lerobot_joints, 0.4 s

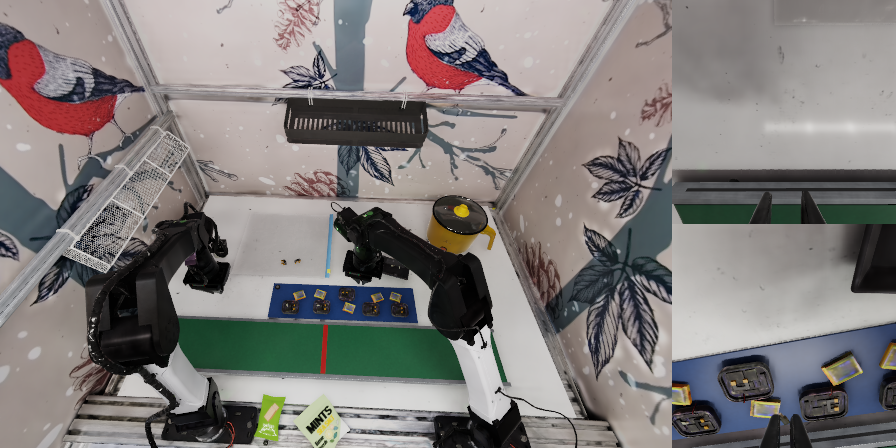R joints 38 130 115 -76 1 49, 346 -36 76, 0 0 -100, -19 -98 1, 5. L joints 12 99 71 -62 1 11, 297 364 78, -1 0 -100, 0 -100 0, 19. Camera -82 29 809, 66 2 -75, 4 -100 1
{"right_j1.pos": 38.4, "right_j2.pos": 129.6, "right_j3.pos": 114.8, "right_j4.pos": -75.7, "right_j5.pos": 0.8, "right_j6.pos": 48.9, "right_grip.pos": 5, "left_j1.pos": 11.8, "left_j2.pos": 98.7, "left_j3.pos": 70.8, "left_j4.pos": -62.2, "left_j5.pos": 0.9, "left_j6.pos": 11.4, "left_grip.pos": 21}

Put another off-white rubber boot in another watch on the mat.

{"right_j1.pos": 41.8, "right_j2.pos": 131.8, "right_j3.pos": 113.3, "right_j4.pos": -72.2, "right_j5.pos": 0.6, "right_j6.pos": 46.4, "right_grip.pos": 2, "left_j1.pos": 11.8, "left_j2.pos": 98.7, "left_j3.pos": 70.8, "left_j4.pos": -62.2, "left_j5.pos": 0.9, "left_j6.pos": 11.4, "left_grip.pos": 21}
